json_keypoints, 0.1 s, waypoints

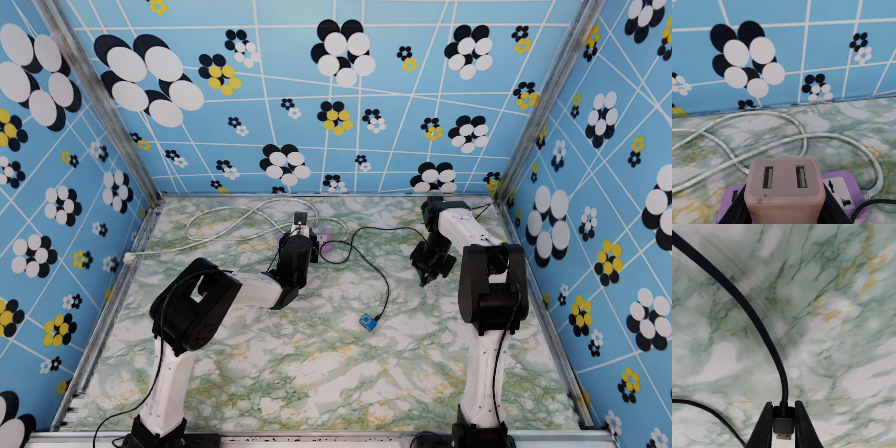R 401 -277 47, -5 4 -100, -57 -82 0, 14. L 511 59 105, 97 -1 -25, -3 -100 -9, 41. Camera -123 -45 893, 64 1 -77, 1 -100 -1
{"right": {"points": [407.5, -280.9, 166.3, 410.6, -262.7, 46.5, 391.2, -290.8, 46.6]}, "left": {"points": [394.7, 60.1, 134.7, 510.2, 28.9, 102.4, 512.0, 89.8, 108.0]}}

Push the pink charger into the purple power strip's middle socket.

{"right": {"points": [407.5, -280.8, 166.3, 406.7, -268.5, 46.5, 395.1, -284.9, 46.6]}, "left": {"points": [406.6, 55.6, 140.7, 525.7, 51.3, 123.9, 524.7, 71.2, 123.5]}}
